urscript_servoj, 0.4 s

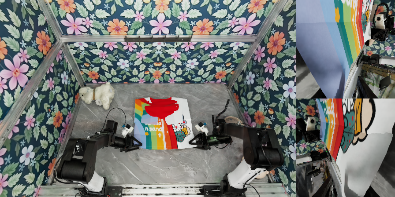R joints -4 100 44 -46 -62 -13, 232 -175 57, -2 88 -47, -1 -47 -89, 48. L joints -7 91 34 -20 63 -16, 224 127 59, -1 -89 -45, 3 -45 89, 41. Camera -94 77 902, 61 -1 -79, -1 -100 0
servoj([-0.0766, 1.7403, 0.7690, -0.8077, -1.0825, -0.2209]) # right
rq_move(125) # right
servoj([-0.1238, 1.5904, 0.5997, -0.3531, 1.1033, -0.2793]) # left
rq_move(144) # left

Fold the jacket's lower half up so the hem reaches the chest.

servoj([-0.0827, 1.7620, 0.7713, -0.8308, -1.1392, -0.2560]) # right
rq_move(126) # right
servoj([-0.1251, 1.6034, 0.6001, -0.3066, 1.1372, -0.3003]) # left
rq_move(142) # left
